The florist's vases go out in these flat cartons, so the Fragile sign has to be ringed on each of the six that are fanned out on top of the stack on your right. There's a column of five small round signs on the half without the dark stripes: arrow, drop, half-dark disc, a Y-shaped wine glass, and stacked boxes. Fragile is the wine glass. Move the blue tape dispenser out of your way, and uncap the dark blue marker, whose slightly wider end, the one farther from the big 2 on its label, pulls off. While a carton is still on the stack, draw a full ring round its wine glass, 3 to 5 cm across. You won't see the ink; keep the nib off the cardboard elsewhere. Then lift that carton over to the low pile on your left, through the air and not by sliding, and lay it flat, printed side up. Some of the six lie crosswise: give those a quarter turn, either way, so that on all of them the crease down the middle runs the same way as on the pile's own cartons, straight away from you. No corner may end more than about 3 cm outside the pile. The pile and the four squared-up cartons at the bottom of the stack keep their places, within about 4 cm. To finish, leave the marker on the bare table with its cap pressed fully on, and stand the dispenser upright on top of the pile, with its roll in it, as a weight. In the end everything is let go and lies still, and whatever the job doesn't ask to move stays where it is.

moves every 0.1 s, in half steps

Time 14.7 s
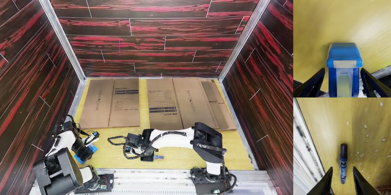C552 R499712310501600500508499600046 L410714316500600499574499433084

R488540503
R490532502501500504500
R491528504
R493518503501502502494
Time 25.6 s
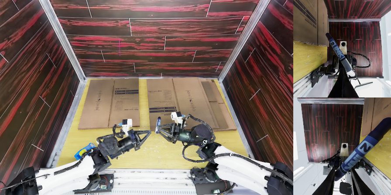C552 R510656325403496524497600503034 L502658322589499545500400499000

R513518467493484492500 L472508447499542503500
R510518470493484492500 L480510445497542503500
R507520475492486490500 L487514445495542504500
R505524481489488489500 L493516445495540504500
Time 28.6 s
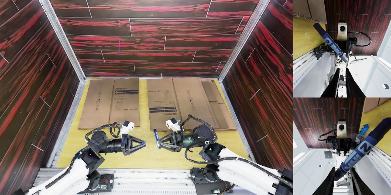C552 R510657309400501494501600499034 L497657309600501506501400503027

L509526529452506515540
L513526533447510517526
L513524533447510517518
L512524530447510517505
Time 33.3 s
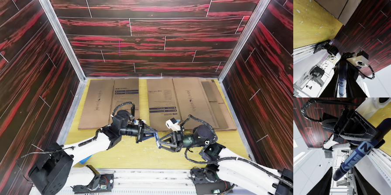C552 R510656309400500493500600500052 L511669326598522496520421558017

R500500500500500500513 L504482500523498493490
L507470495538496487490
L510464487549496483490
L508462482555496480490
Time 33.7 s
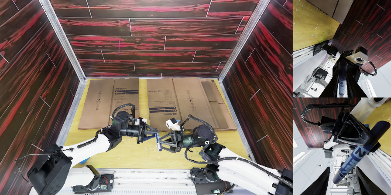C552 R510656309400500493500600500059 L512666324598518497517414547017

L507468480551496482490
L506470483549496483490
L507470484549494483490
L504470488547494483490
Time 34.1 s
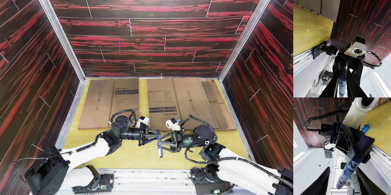C552 R510656309400500493500600500059 L514663320599511498511405529017

L503472492543494485490
L499478498532492487490
L499480496530492488490
L498482494530494488490
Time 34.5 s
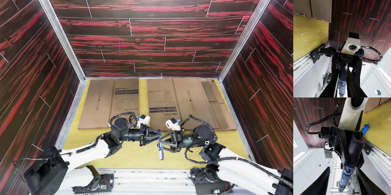C552 R510656309400500493500600500059 L515660319600507500507401515017

L499478492532494487490
L499476492532494487490
L498482494526494490490
L495486498518494491490
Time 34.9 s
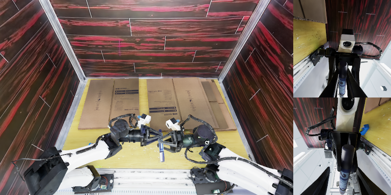C552 R510656309400500493500600500059 L516658318600504500504400505017

L494492500512494493490
L494494500509494494490
L494496500509494494490
L494496500507494497490
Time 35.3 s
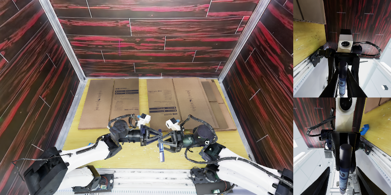C552 R510656309400500493500600500059 L516658318600502501502400503017

L496496500507494497490
L498492501505496496490
hold
hold
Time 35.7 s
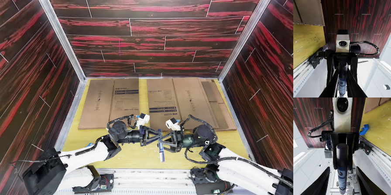C552 R510656309400500493500600500059 L515657318600500503500400500017

hold
L500504500
L500506500
L500504500
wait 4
R500500500500500500481
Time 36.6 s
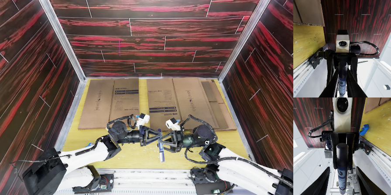C552 R510656309400500493500600500055 L515657318600500503500400499017

R500500500500500500481
R500500500500500500469
R500500500500500500478
R500500500500500500468
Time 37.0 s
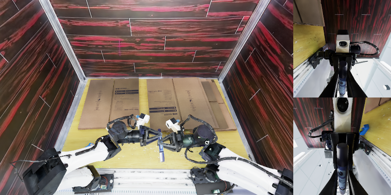C552 R510656309400500493500600500019 L515657318600500503500400500017

R500500500500500500479
R500500500500500500482
R500500500500500500482
R500500500500500500482 L501502502501500502514
L503502501501500502511
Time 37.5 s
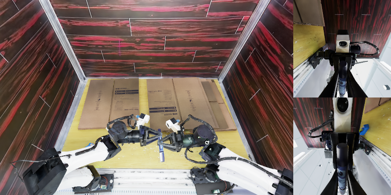C552 R510656309400500493500600500018 L515657318600500503500400500023

L501504497499502503536
L501504493499504503526
R500498504500504500490 L474504493499504503514
R501498508500506500490 L446504494
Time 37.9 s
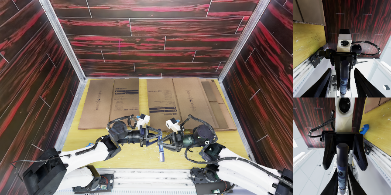C552 R510656309400500493500600500018 L514658318600501502501400501054

R504500537501522502490 L434502501500494500500
R509502565501538502490 L434500507500484500500
R513504585501550504490 L456506509500472500500
R514506594501556504490 L471512518498462501500
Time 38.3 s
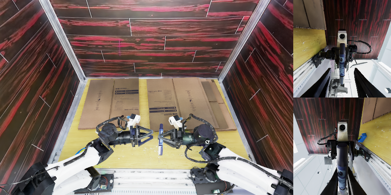C552 R511657318401500510500600500018 L505657319599500512500400499054

R516508595501556504490 L482518524496454501500
R519504596502558506490 L485518527496450501500
R515510587501550504490 L486518529496446501500
R510516574500542500490 L483516533498444501500
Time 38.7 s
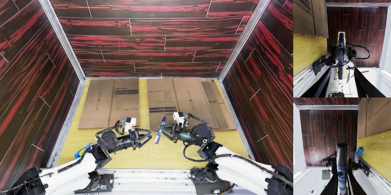C552 R512660331406501535501600499018 L504659320595500531500400500054

R510514574500542500490 L483516533498444501500
R513506570503542503490 L481516533498450501500
R513496559504538505490 L481512529498458501500
R512488551507534506490 L479508528500462500500
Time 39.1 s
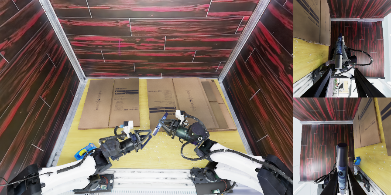C552 R514664341415504552503600497018 L503661322587502549501400501054

R511484543507528506490 L482506524502466499500
R506486536507524506490 L484506519502470499500
R503484529507520506490 L486502519502474499500
R501480525507516506490 L486498514501478497500
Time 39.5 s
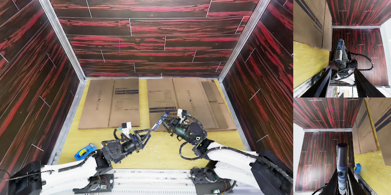C552 R516665347422504562503600497018 L502663324581503559502400502054

R500476522507514506490 L488498513503480497500
R498476516507510506490 L491498510503484497500
R496474510507506506490 L488502513501476497500
R493472505507502506490 L486504514501468497500
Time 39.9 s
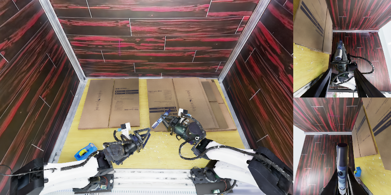C552 R517666349425504566502600497018 L502663325575503566502400502054

R492472501507500506490 L486502514501468497500
R491474499506500504490 L484498515503474497500
R491476499504498505490 L483488516502482495500
R494480500 L487486510502488495500
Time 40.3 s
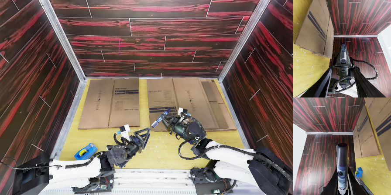C552 R516664349425502566501600499018 L501665327568503573503400502054

R497488499 L491490504503494497500
R497494499 L494490502
L496490500
L497494499
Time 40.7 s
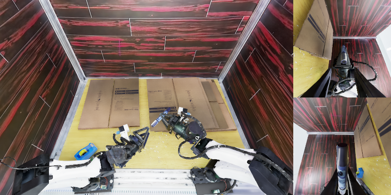C552 R516662349425500566500600499018 L500664327567502575501400501054

L499496498
hold
hold
hold
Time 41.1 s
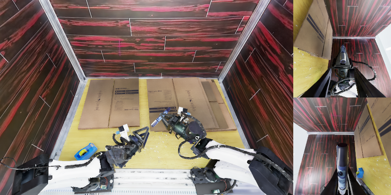C552 R516662349425500566500600499018 L500663327567501575501400501054

L516498513
L529496525500502500500
L539494532
L537484535
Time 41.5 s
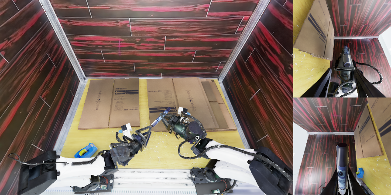C552 R516662349425500566500600500018 L503666330566504575504400502054

L532476530503502492500
L526480526503502492500
L520482518502502495500
L517482517502502495496
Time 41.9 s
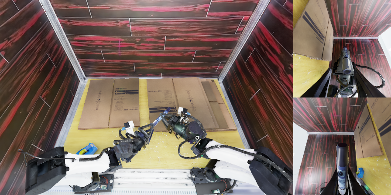C552 R516662349425500566500600499018 L506665333566503575502400501053

L518482519
L520488522
L522490522
L517490517
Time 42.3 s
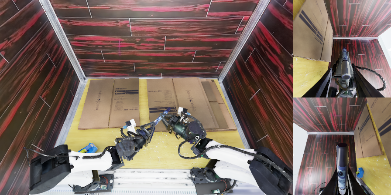C552 R516662349425501566500600499018 L508665335566502575502400501051

L513488512
L510488509
L510488509501502497482
L508490510501502497482
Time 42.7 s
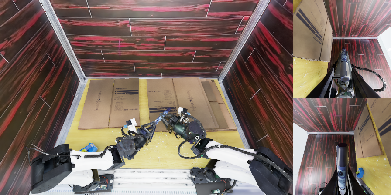C552 R516662349425501566500600499018 L509664336567501575501400501038

L507492508500502500474
L503498503500502500483
L503500501500502500475
L503502501498500501481
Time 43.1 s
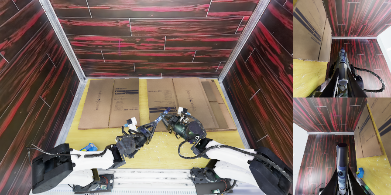C552 R516662349425501566500600499018 L509663337567501574501400500018

L502502499498500501483
L502502499498500501483
L502502499498500501483
hold
R499502498502500499518
R499502498502500499518
R495506493499496498516 L507506495499504503490
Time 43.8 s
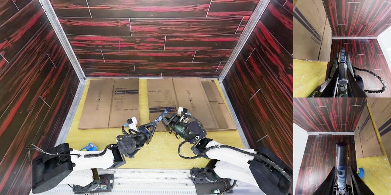C552 R516662349425501566500600499034 L510663337567501574501400501018

R492512490499494496500 L509512490497508503490
R487512462496478495500 L502512467498524505490
R486512437495462493500 L493510445496540506490
R487508415496450495500 L480504424497552503490
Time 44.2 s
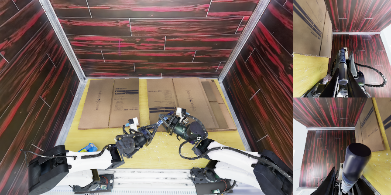C552 R514660344418499557499600500034 L510662332575503566502400501018

R489512403495446493500 L468508416495556504490
R492524404494446490500 L467516412496558506490
R494530410491448488500 L468518414494558507490
R497526423494456490500 L466512430498550505490
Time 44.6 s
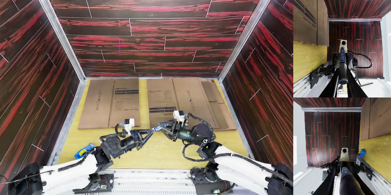C552 R512656329405497532497600502034 L504658323589500545500400500018

R497520434495464493500 L464508443499542503490
R499520438495466493500 L471514445497542503490
R498522441494466491500 L480520444496542506490
R496524446494468491500 L488524442496542506490
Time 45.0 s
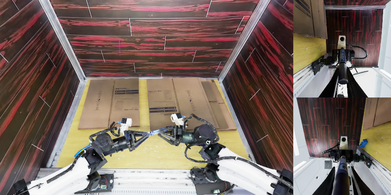C552 R511654320401497515497600502034 L499655317596499529499400499018

R496524463494478491500 L492524454496532506490
R496520469495482493500 L493520460497526503490
R497516471496484495500 L493516466496522501490
R497512471496484495500 L491510471498520501490
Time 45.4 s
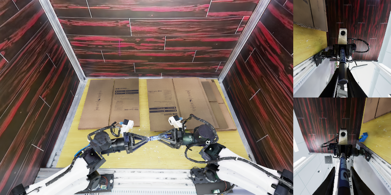C552 R511655315400499505499600501034 L499656312599501516501400500018

R499510475496486495500 L490510476498516501490
R497510477496488495500 L490508476500516500490
R498506479499488496500 L491506478500514500490
R498504479499488496500 L492504480502514499490
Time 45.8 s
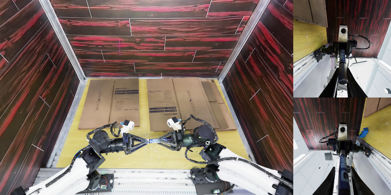C552 R510656311400500498500600500034 L498657310600502509502400501018

R498502484499490498500 L493504481502512499490
R498502490 L494502485502508499490
R499502496 L494502491
L496500495
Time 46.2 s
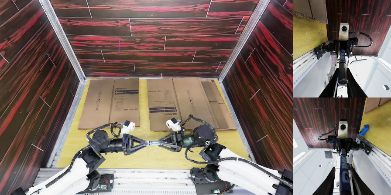C552 R510656309400500494500600500034 L498657308600502505502400502018

L495500498
L495500498
L497500499
L497502499
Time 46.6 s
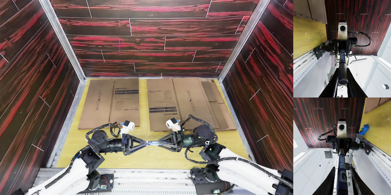C552 R510656309400500493500600499034 L497656308600502505501400501018

L500506500
L500506500
L500504500
hold
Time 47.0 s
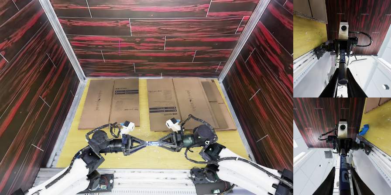C552 R510656309400500493500600499034 L497657308600502505502400501018

hold
hold
hold
hold
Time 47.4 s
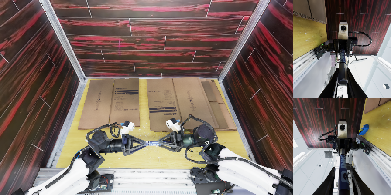C552 R510656309400500493500600500034 L497657308600501505501400501018

hold
R503502497
R504504494
R504502494500500500483
R504504494499500498483
R501506497497500499472
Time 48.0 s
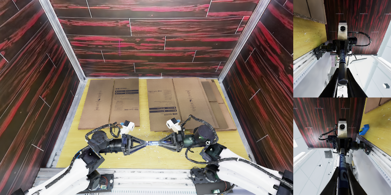C552 R511656309400500493500600500018 L497656308600501505501400500018

R501504497499500498481 L500504500
R500506496497500499482 L499506498
R501508493497498499482 L500508496496502501490
R513510490497496497482 L488510492494504502490
